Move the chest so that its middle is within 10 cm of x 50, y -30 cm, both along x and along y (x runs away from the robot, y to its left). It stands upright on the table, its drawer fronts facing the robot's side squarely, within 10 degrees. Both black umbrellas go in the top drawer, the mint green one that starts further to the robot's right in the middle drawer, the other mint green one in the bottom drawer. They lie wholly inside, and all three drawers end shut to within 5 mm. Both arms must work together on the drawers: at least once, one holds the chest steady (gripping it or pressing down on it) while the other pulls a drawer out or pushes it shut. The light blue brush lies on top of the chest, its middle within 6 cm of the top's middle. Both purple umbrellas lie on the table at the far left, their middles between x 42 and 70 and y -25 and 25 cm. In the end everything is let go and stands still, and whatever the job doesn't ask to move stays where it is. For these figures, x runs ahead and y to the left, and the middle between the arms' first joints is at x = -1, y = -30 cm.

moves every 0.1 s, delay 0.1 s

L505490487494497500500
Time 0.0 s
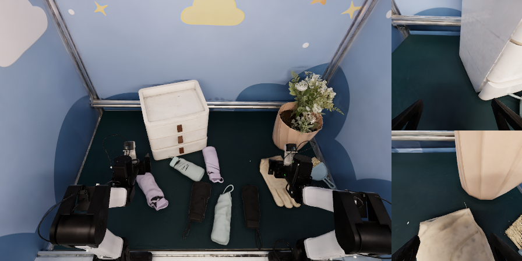C550 R596703377505554584600499495091 L438699380497540592600498504091

L509479474488493500500
L514479466484488498494
L512490464480484497494
L508516460473480495491
L504531455469478495494
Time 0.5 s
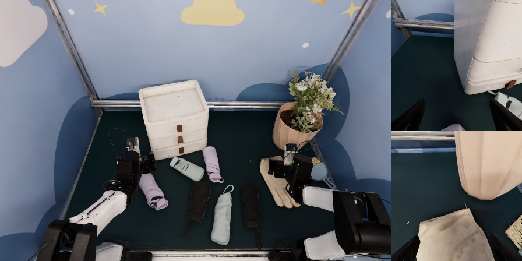C550 R596703377505554584600499495091 L446687372494547588599495509084

L502527454471477495500
L502518456474476495500
L503512457476476495500
L503512457477476496500
L502515457477477497500
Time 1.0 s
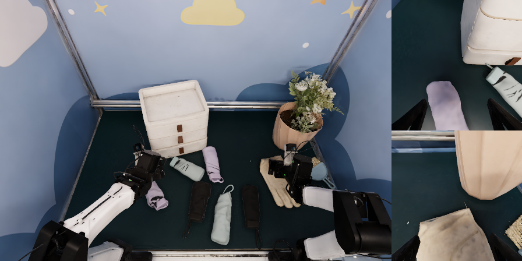C550 R596703377505554584600499495091 L454693359484573567595492531080

L499515459478479498500
L497511464482482499500
L494506474488487501500
L495505478489489501500
L497504481490491501500
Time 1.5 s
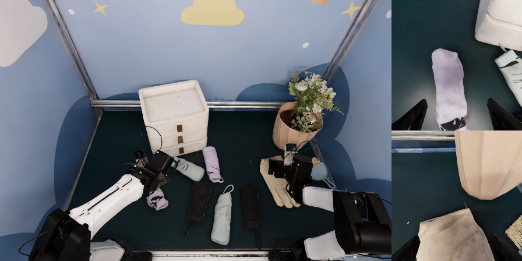C550 R596703377505554584600499495091 L457696349478585547587495549080

L500503483491492500500
L501502484491493500500
L500502484491494500500
L500502485491494500500
L500503484492494501500
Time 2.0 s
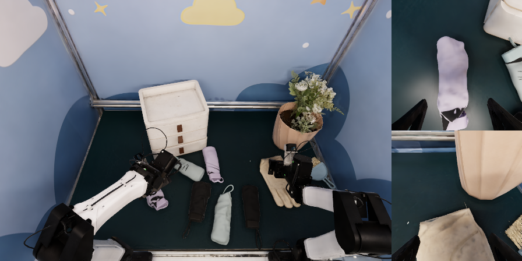C550 R596703377505554584600499495091 L459697345477589539582497556080

L500502486493496501500
L498502489494497502500
L496501491495498502500
L496500493496499502500
L496500494496499502500
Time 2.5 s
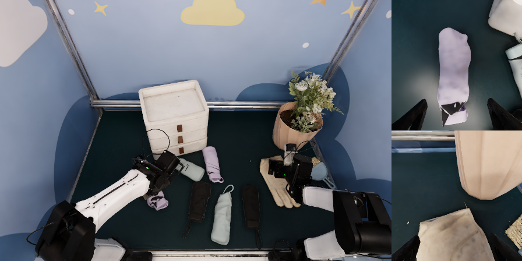C550 R596703377505554584600499495091 L460697343477591535580498559080

L496500494497499502500
L497500495497499502500
L497501496
L498500498
hold
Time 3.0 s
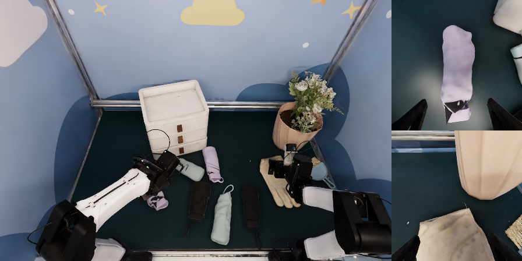C550 R596703377505554584600499495091 L459697342475591532580501560080

hold
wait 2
L498511505501503500500
L496523508501506500500
L495534510500507501500
L494540512500507500500
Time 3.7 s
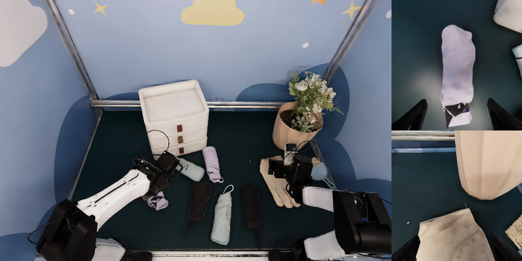C550 R596703377505554584600499495091 L458700342475591532581502559080

L497536513501506499500
L499532514503505498500
L501527512503504498500
L501525510503503498500
L501517507502502498500
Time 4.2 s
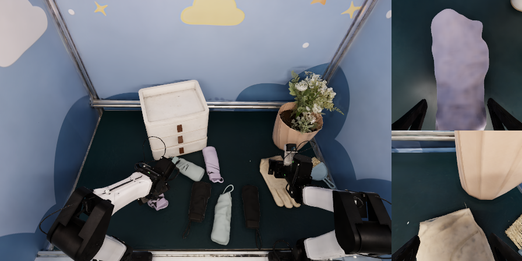C550 R596703377505554584600499495091 L456714345475592531583504555080

L501510505
L500505503502501499460
L499504501501501499460
L498505499500501500460
L499505499500501500460
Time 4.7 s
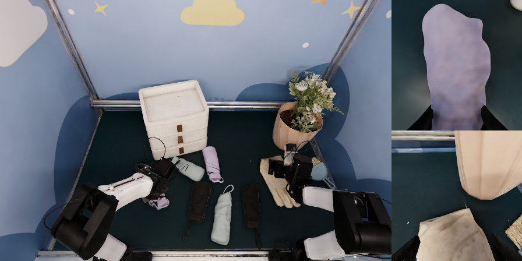C550 R596703377505554584600499495091 L456716347476591533584502555047

L499504499500501500460
L499504499500501500460
L499497498
L500489497
L500478496
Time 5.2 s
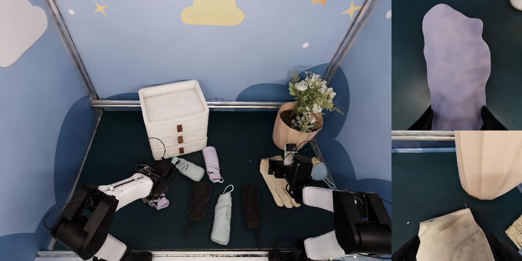C550 R596703377505554584600499495091 L456716347477591534584502554047

L501466496
L503453498
L504446500
L504444498
L502447494
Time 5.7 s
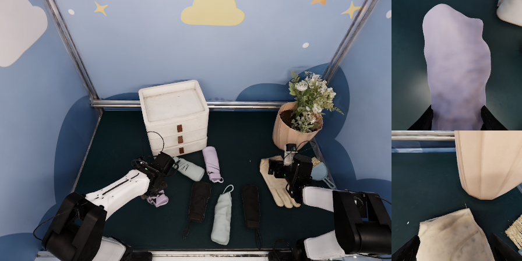C550 R596703377505554584600499495091 L457705346478592533584501554047

L500462493
L498476493
L497487494
L498489497
L500488500503499500490
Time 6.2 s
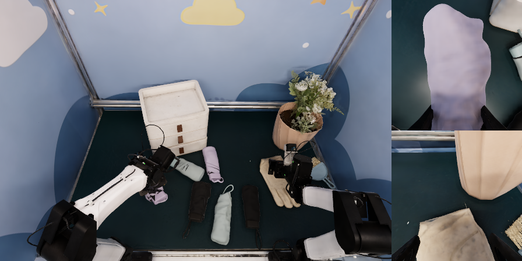C550 R596703377505554584600499495091 L457696344477592531584503553046

L501488502504499499490
L501488503504499499490
L501490503503499500490
L500494503
L499498502
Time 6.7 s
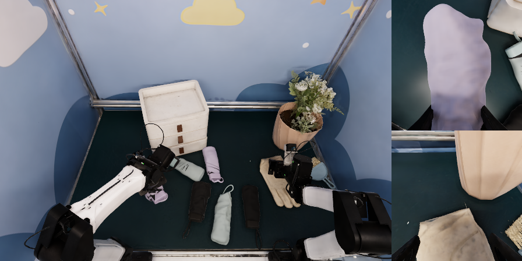C550 R596703377505554584600499495091 L458693344478592533584501554046

L498500501
L498501501
hold
hold
hold
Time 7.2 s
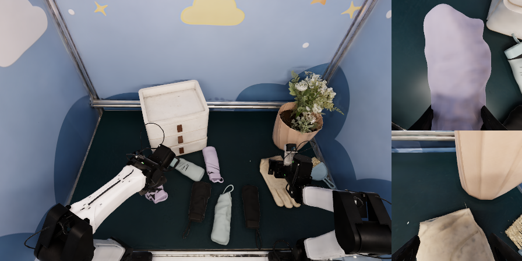C550 R596703377505554584600499495091 L457693344477591533584502554046

hold
L490503511500502500490
L480505521500503500490
L473506530500505499490
L475508533500508499490
L479508534500511498490
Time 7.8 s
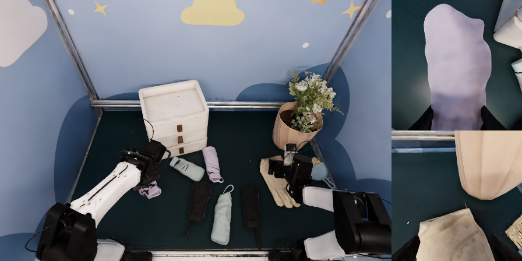C550 R596703377505554584600499495091 L449694349474591532583504556046

L481506537501513497490
L481504539502513496490
L481503541503513496490
L482503541503513496490
L481503542503512496490
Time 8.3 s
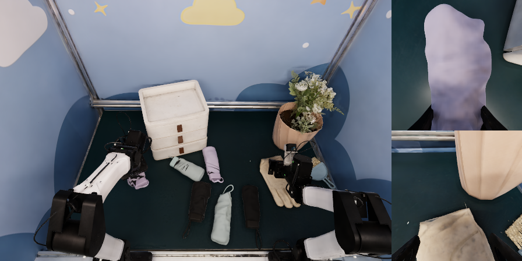C550 R596703377505554584600499495091 L436697361476592531586505550046

L481503542503512496490
L480503542504512496490
L479503541504512497490
L479503541504512497490
L479502542504512497490
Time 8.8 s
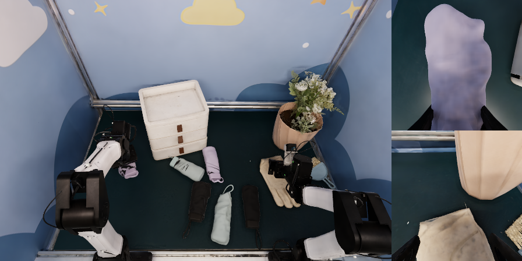C550 R596703377505554584600499495091 L425700373479593531590505544046

L478502542505511496490
L478502542505511496490
L477503541505511496490
L478503541504511496490
L478504540504511496490
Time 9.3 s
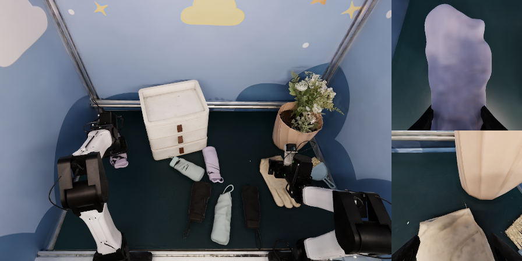C550 R596703377505554584600499495091 L411702388482593533593505536046

L479508537504511496490
L480512534503511496490
L488524525502509496490
L495532518502508496490
L503534510503506496490
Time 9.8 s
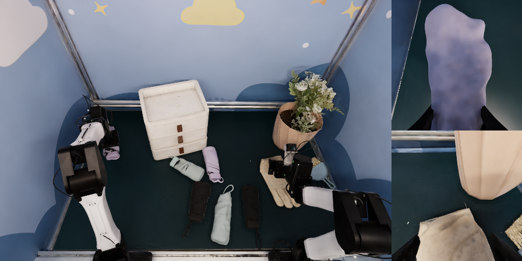C550 R596703377505554584600499495091 L402709398484593534595505530046

L505531510504505496490
L505522509505504496490
L504513510505504496490
L505508508505504496531
L505508506503504496531
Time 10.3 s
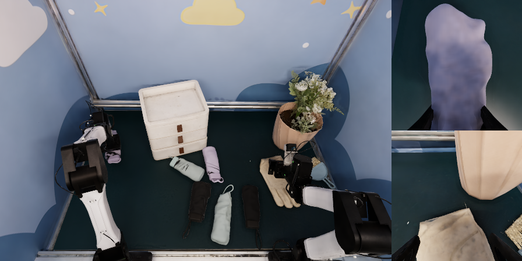C550 R596703377505554584600499495091 L402715399485593535596505528048

L505508505503503496526
L506509502502503496500
L506510500501503496500
L505510497499502497500
L503506498
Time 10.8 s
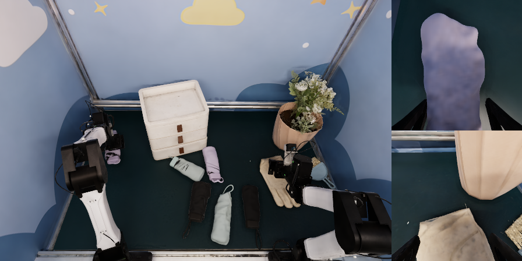C550 R596703377505554584600499495091 L403715401488591539597502526075

L501504499
L501488496
L501472494
L501460493
L506446491503500501500
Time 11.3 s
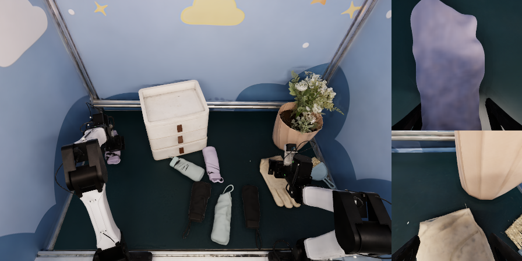C550 R596703377505554584600499495091 L403716399490593536597501525075

L510435489507500501500
L511441490508500502500
L520456483510500501500
L528473477510500501500
L535480473512500500500
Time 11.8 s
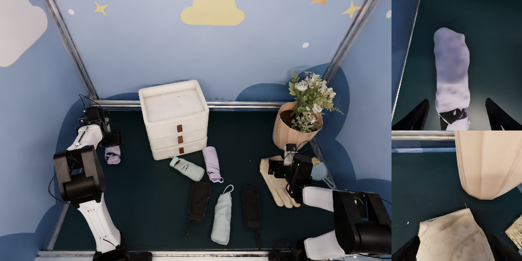C550 R596703377505554584600499495091 L406701395489590542597500525075

L536473481517500501500
L533465488522499502500
L531464490523498503500
L531466490523498503500
L530468490522498502500
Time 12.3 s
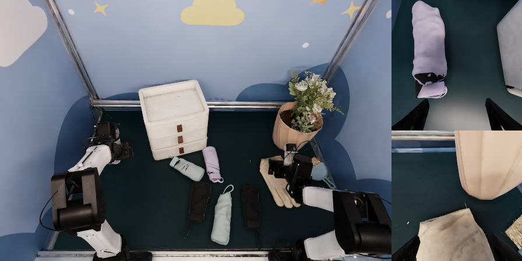C550 R596703377505554584600499495091 L422699381491584554598497521075

R508500496496498499489 L530470491521497502500
R516500492491496497489 L530471492520496502500
R522498490488494496484 L532472493519496501500
R522493492488492495489 L532474492517496501500
R519493491487489495484 L532475494516496500500
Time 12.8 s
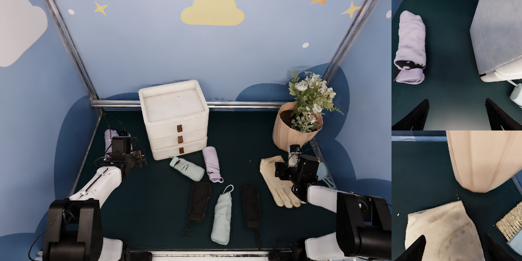C550 R602704374505561579600497496073 L437695374492573568598494517075

R517497488485488495489 L533477494515496500500
R516499486484488495486 L533479496513495499500
R516499485484488495491 L534481497512495499500
R516499485484488496489 L533482499511495498500
R517500484483488496493 L533484500510495498500
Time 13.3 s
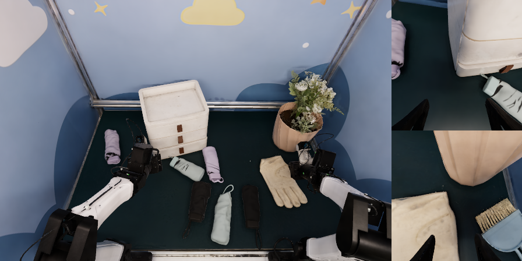C550 R612703371504573568599490505050 L455692370496566575599493512075

R517503483483488496500 L533486501508495498500
R516505482482488497500 L534489502506495498500
R516506481482489497500 L535489505505494498500
R517504482482489497500 L536485508505494498500
R518503482482489497500 L536486508504494498500
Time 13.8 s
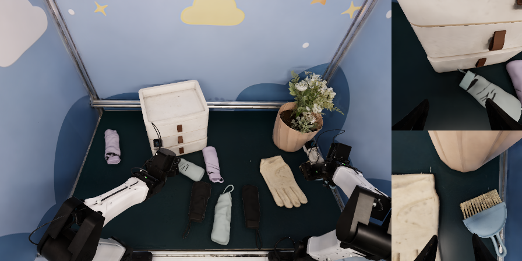C550 R622702366503584553598486517045 L472693369498564577599491509075

R519503482482489497500 L535489506502495499500
R520503481482490496500 L534493505499495500500
R520503479481490496500 L535495504498495501500
R520503478481490496500 L535496504497495502500
R521503478481490496500 L534498503495495503500
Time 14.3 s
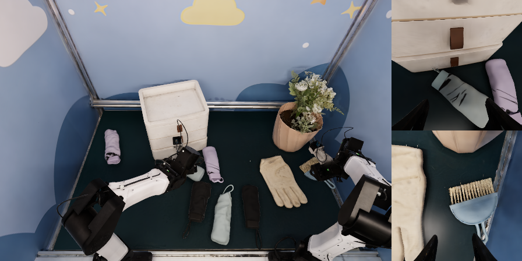C550 R631702363503593538595485529045 L489693371500566575599491509075

R521503478481491496500 L533500504494495503500
R521503478480491496500 L532501504493495504500
R521502478480491496500 L532503502492496505500
R521501478481491497500 L530504500492496505500
R514501480485493498500 L518501498494496505500
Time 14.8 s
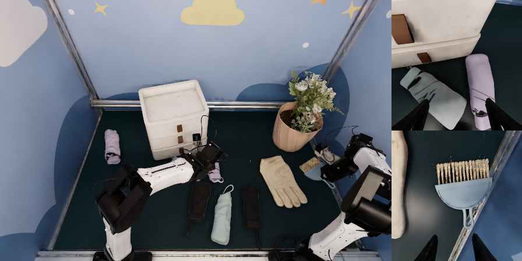C550 R641702358507598520590485540045 L507696374498573568599494509075

R509501482487494499500 L513501497494496505500
R505502484489495500500 L512500497495497504500
R505501487490496500500 L515499499495498504500
R505501489491497500500 L514499497496498503500
R504501490492497501500 L511499496496499503500
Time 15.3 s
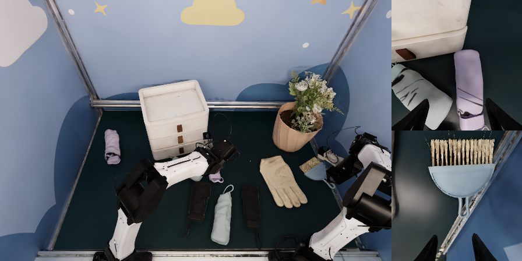C550 R646702355510599511588486546045 L515699376495578562599498511075

R503501491493497501500 L508498495497498503500
R502501491493498501500 L507497496497498503500
R502500491494498501500 L508497496498499502500
R502500492494498501500 L508497496498499502500
R502500492494498501500 L507497496498499502500
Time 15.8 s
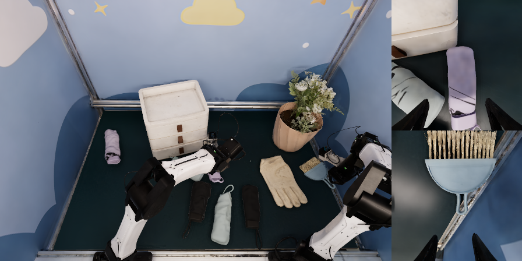C550 R648702354511599507586487549045 L519700376494581559599500511075

R501501493494499502500 L505496497
R500501493495499502500 L502495497
R499501494496499502500 L500495496
R499500493496499502500 L500494497
R499500494496499502500 L501494497
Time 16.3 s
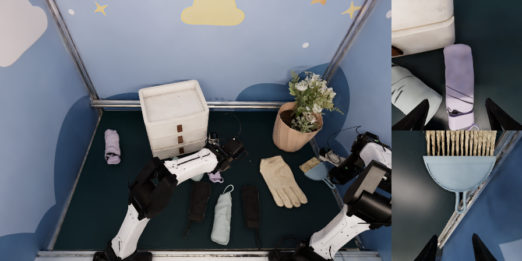C550 R648702354511599506586488549045 L521701376493582557599501511075

R499500495497499502500 L501494498
R499501496 L501495498
R498501497 L499497499
L497499500
L497499501
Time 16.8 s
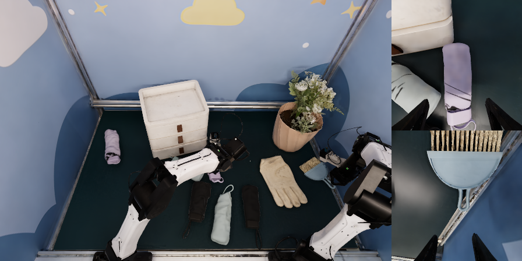C550 R648702352509600503586490550045 L521700375493582557599501511075

L498499502
L499499502
hold
hold
hold
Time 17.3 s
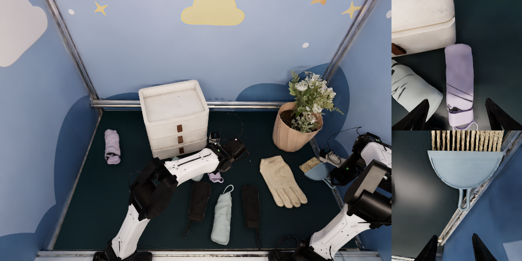C550 R648702352509600503586491550045 L521700375492581558599502512075

R507506511495501499500 L502510507500499500500
R513511521490501498500 L505521514500498500500
R515522521490501497500 L505532519500497500500
R508530514492501497500 L504536522500497499500
R500532501494501498500 L500532521501497498500
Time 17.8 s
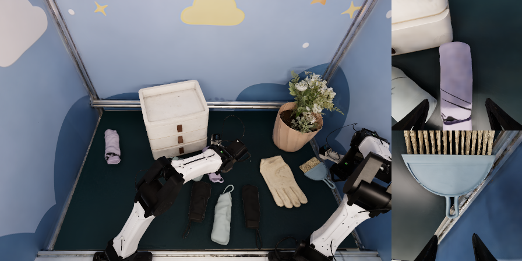C550 R653707358510599496586494551045 L523707377489582557599504513075

R502532500497502498500 L500526521502498497500
R501529500 L501521516503499497500
R500525501 L502520512502500497500
R500520502 L501514507
R500518502 L499510504
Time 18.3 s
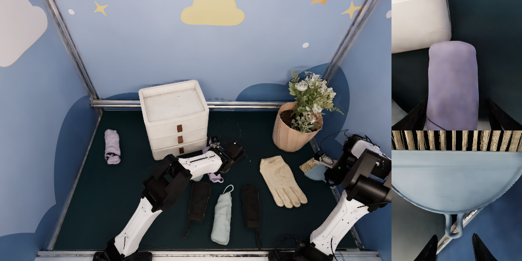C550 R653718357510599491586496551045 L523717383489581557599502516075

R499518501 L497507502500501500460
R499519500 L496506501499501500460
R498515499 L497507500499501500460
R498511499 L497507499499501500460
R497510498 L497506499499501500460
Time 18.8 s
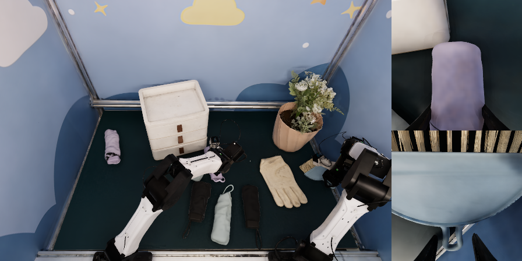C550 R653721358511599492586495551045 L523718384489580558599502516050

R497511498 L497506499498501500460
R497511498499501500460 L497498497
R497511498499501500460 L497491496
R498510499500501499475 L497480494
R498510499500501499475 L497468492
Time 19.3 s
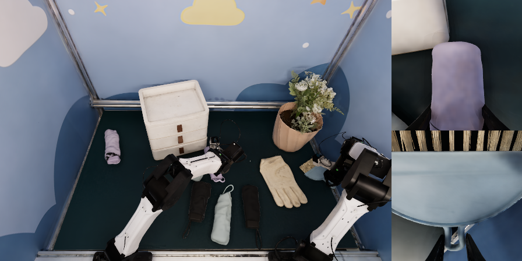C550 R653721358511599492586495551026 L523718384490580559599501515050

R498510499500501499475 L498454491
R498510499 L499441490
R495504498 L501429491
R492498498 L505419494504499495490
R492498498 L507428497506499494490
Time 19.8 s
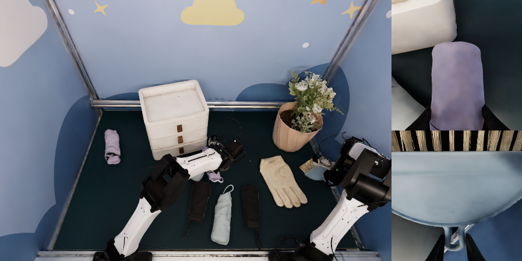C550 R653721358511599492586494551027 L520712381486584553599508514050

R488488497 L506443498506499495490
R484477497 L504460498505499496490
R480468496 L504468498504499496490
R480461496 L506468499505499496490
R483459496 L507468500506499495490
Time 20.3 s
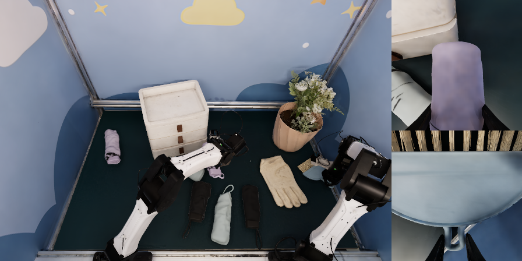C550 R650718357511599491586495551027 L520704380486584553599507515050

R488469496 L507469501506499495490
R489473497 L505473503506499495490
R491474498 L502482504504499497490
R492471500 L499494503
R493470502503501498490 L498503502
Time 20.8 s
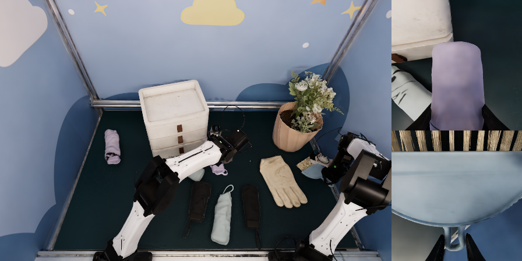C550 R646713355510599489586497551027 L522695380491582557599501515050

R494470503503501498490 L498506501
R494472503503501498490 L498506501
R494472502503501498490 L499507500
R494473502503500498490 L499506500
R496475502503500498490 L500506500
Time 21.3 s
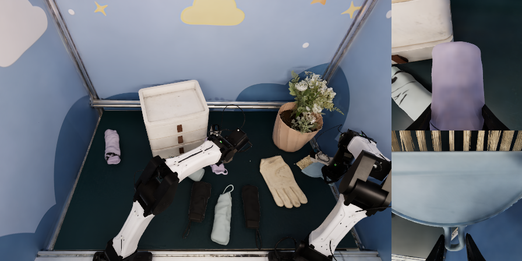C550 R644709355510599489586497551027 L522694380490581558599501516050

R497478503503500498490 L499506500
R498480503503501498490 L500506499
R498480503504501498490 L500506499
R499481504504500498490 L500506499
R499481504504500498490 L499506500
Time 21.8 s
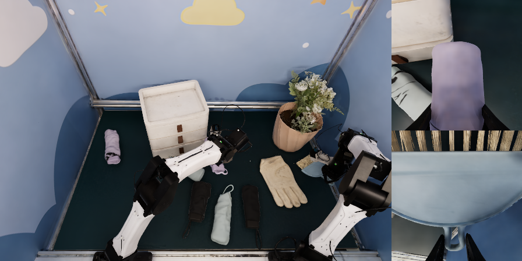C550 R644708355510599488586497551027 L522694380490581558599501516050

R499483504503500498490 L499506500
R499489503 L500504500
R499496500 L500503499
R499501498
R500502499
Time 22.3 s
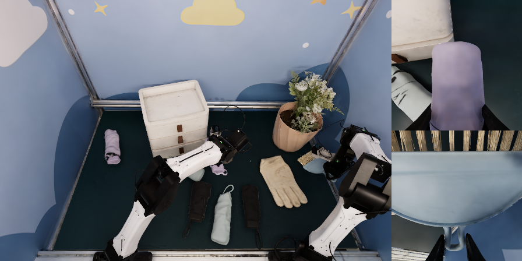C550 R643703356512599492586494551027 L522696380490581557599502516050

R500502499
R500502500
R500502500
R500502500
R500502500
R500502500
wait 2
L489498492498499498490
L477497483495497497490
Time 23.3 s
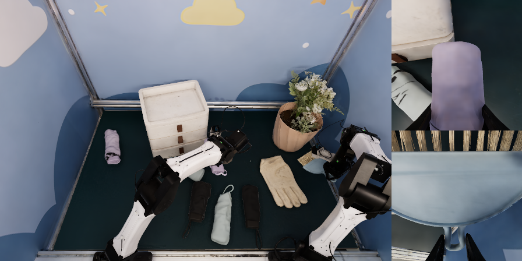C550 R643703356512599492586494550027 L522697380489582557599502516050

L468492475493496495490
L467479476493494490490
L468472477494494488490
L469475476494494488490
L468483473492494489490
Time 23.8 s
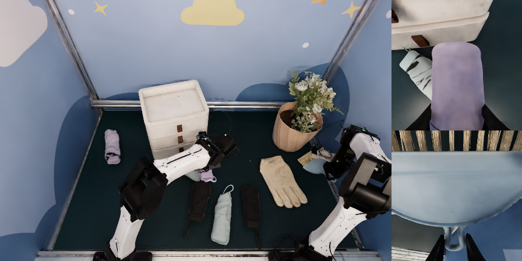C550 R643703356512599492586494550027 L508697371487586549598503521050

L468489472491495489490
L467491474491495489490
L466491475491495489490
L466491479493495489490
L465492481494496489490
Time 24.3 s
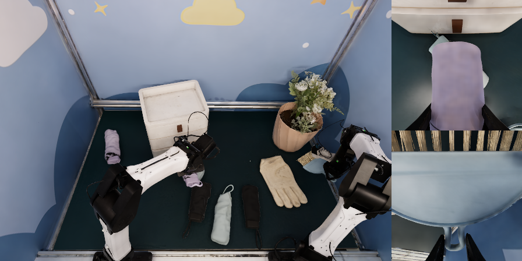C550 R643703356512599492586494550027 L492695362490591539596498529050

L465494484495497490490
L466495487496498490490
L467495491498499489490
L467497493499500489490
L468497497500501489490
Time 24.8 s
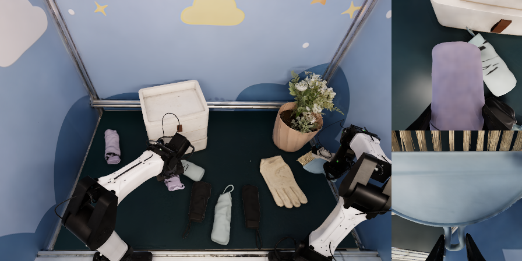C550 R643703356512599492586494550027 L474696357493594533592493538050

L469497500501502490490
L471498504503503490490
L471499507504504491490
L472499512505505492490
L473498516506506492490
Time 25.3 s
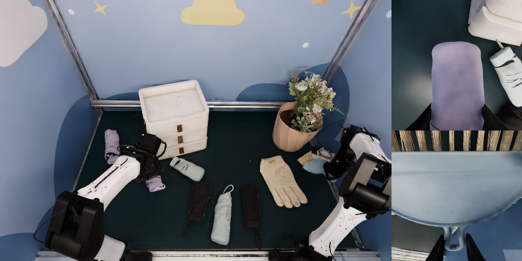C550 R643703356512599492586494550027 L456698357497595532589488544050

L475498522507507494490
L476498526507508495490
L479500532508509497490
L481502536508509499490
L485498543509509501490
